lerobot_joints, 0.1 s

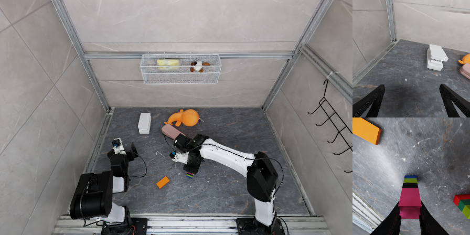R joints 52 113 93 -68 0 -17, 239 -6 96, 2 2 -100, 93 -38 1, 30. L joints 7 87 12 59 -4 -6, 362 362 101, 94 19 -27, 23 -97 10, 94. Camera -107 66 901, 65 1 -76, 1 -100 -1
{"right_j1.pos": 51.7, "right_j2.pos": 113.1, "right_j3.pos": 92.8, "right_j4.pos": -68.1, "right_j5.pos": 0.2, "right_j6.pos": -16.7, "right_grip.pos": 32, "left_j1.pos": 7.0, "left_j2.pos": 87.0, "left_j3.pos": 12.2, "left_j4.pos": 59.4, "left_j5.pos": -4.4, "left_j6.pos": -6.4, "left_grip.pos": 100}

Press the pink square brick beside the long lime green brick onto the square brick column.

{"right_j1.pos": 51.8, "right_j2.pos": 117.5, "right_j3.pos": 92.6, "right_j4.pos": -70.5, "right_j5.pos": 0.2, "right_j6.pos": -16.7, "right_grip.pos": 0, "left_j1.pos": 7.0, "left_j2.pos": 87.0, "left_j3.pos": 12.2, "left_j4.pos": 59.4, "left_j5.pos": -4.4, "left_j6.pos": -6.4, "left_grip.pos": 100}
